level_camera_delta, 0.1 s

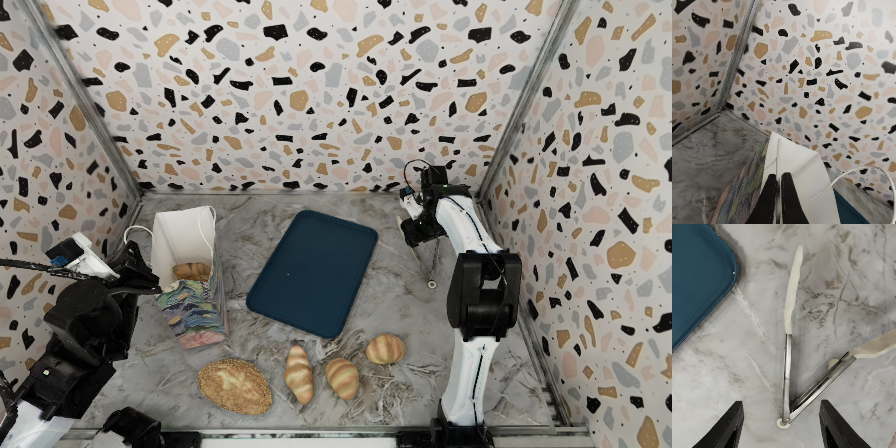R 229 757 610, -4 95 32, 92 -9 39, 56. L -365 531 394, -21 7 97, 86 -47 22, 4. Camera 879, 1 76 65, 100 -1 0

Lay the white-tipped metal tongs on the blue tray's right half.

R501492505502501499495 L505507500499508498496
